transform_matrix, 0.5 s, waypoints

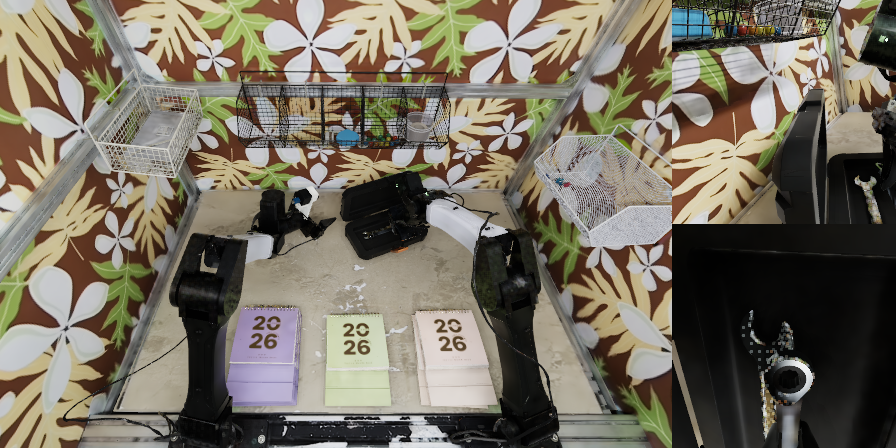R 538 -127 49, 41 16 -90, -83 -34 -43, 11. L 549 96 124, 62 -74 -27, -78 -58 -22, 84. Camera -45 62 795, 63 0 -78, 0 -100 0
right matrix: 0.377 -0.833 0.405 0.538 -0.926 -0.344 0.155 -0.127 0.010 -0.434 -0.901 0.049; gripper: 0.011
left matrix: -0.010 -0.784 0.620 0.549 -0.347 -0.579 -0.738 0.096 0.938 -0.222 -0.266 0.124; gripper: 0.084

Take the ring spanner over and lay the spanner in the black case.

right matrix: 0.368 -0.845 0.388 0.537 -0.929 -0.348 0.123 -0.131 0.031 -0.406 -0.913 0.034; gripper: 0.000
left matrix: -0.012 -0.785 0.619 0.550 -0.347 -0.577 -0.739 0.094 0.938 -0.224 -0.266 0.123; gripper: 0.085
